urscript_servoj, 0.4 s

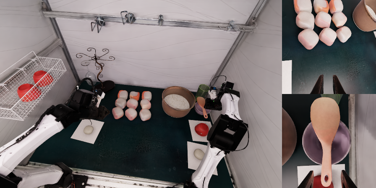R joints -23 128 120 -61 -9 -20, 492 -486 130, 40 -1 -92, -1 -100 1, 42. L joints -22 68 62 -40 9 -21, 302 152 221, 57 -41 -71, -21 -91 36, 17. Camera -91 -58 804, 69 4 -72, 10 -99 4
servoj([-0.3977, 2.2273, 2.0990, -1.0565, -0.1587, -0.3570]) # right
rq_move(141) # right
servoj([-0.3885, 1.1850, 1.0872, -0.7014, 0.1579, -0.3654]) # left
rq_move(209) # left

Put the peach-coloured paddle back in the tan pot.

servoj([-0.3812, 2.3394, 2.1782, -1.0271, -0.1637, -0.3741]) # right
rq_move(143) # right
rq_move(212) # left
